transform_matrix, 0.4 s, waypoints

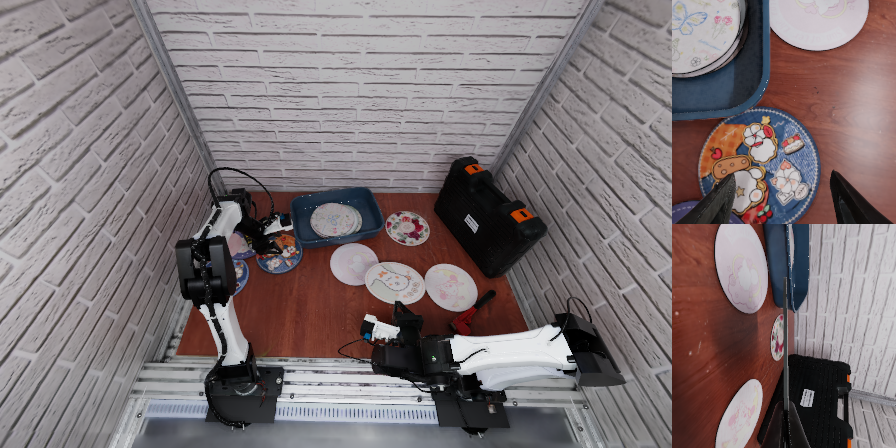R 167 -113 165, 94 6 -33, 33 0 94, 2. L 398 263 120, 12 -54 -84, -98 -21 0, 69. Camera -127 59 886, 63 1 -78, 2 -100 1
right matrix: -0.054 0.333 0.942 0.167 0.998 -0.002 0.058 -0.113 0.021 0.943 -0.332 0.165; gripper: 0.002
left matrix: 0.170 -0.979 0.116 0.398 -0.819 -0.206 -0.536 0.263 0.548 -0.004 -0.836 0.120; gripper: 0.069

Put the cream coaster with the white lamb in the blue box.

right matrix: -0.258 0.309 0.915 0.207 0.965 0.036 0.260 -0.074 0.048 0.950 -0.307 0.186; gripper: 0.000
left matrix: 0.177 -0.976 0.126 0.398 -0.821 -0.217 -0.529 0.263 0.544 -0.010 -0.839 0.120; gripper: 0.070
